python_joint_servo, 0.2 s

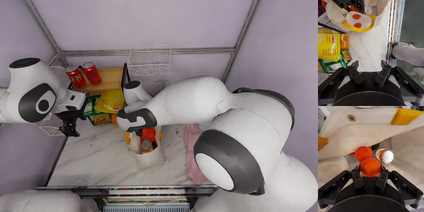R joints 24 6 16 -131 0 133 91, 386 28 157, -7 -2 -100, -99 11 7, 60. L joints -2 -47 -3 -153 -2 106 43, 304 277 339, 0 0 -100, -100 1 0, 76. Camera -33 -81 881, 63 1 -77, -1 -100 -2
right.servo_j([0.424, 0.112, 0.277, -2.279, 0.009, 2.315, 1.590])
right.gripper.move(0.060)
left.servo_j([-0.027, -0.817, -0.048, -2.671, -0.038, 1.852, 0.743])
left.gripper.move(0.076)

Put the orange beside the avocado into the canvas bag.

right.servo_j([0.431, 0.118, 0.285, -2.285, 0.006, 2.327, 1.591])
right.gripper.move(0.021)
